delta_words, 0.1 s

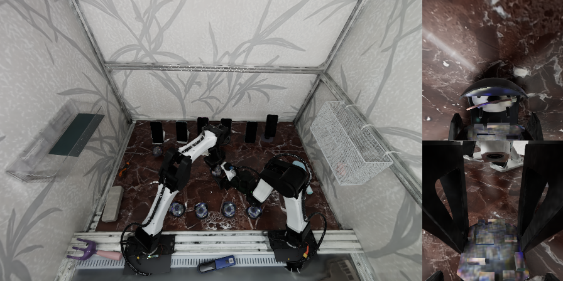R 69 825 447, -69 30 66, 69 0 73, 85. L 47 795 466, 12 99 -12, 69 0 72, 43. Camera 854, 2 78 63, 100 -3 0

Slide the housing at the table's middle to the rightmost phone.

R right 0 close 5 L up 1 away 1 tipaway 0 close 5
